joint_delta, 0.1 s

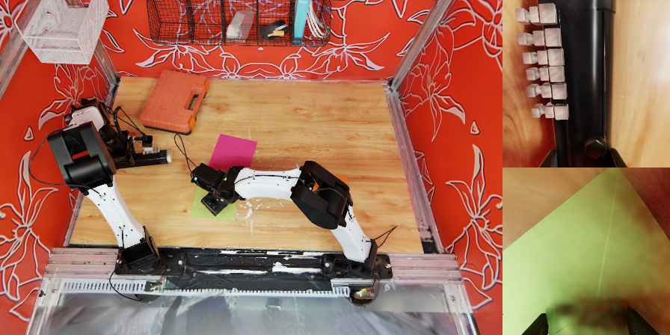R joints 67 123 85 -34 6 17, 203 122 16, 22 26 -94, 76 -65 0, 57. L joints 24 118 84 -58 9 108, 351 430 30, 4 -18 -98, -99 -12 -2, 39. Camera -180 11 937, 48 0 -88, 1 -100 1

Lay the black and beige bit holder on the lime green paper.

R513602661434506507499 L499495518462501488479
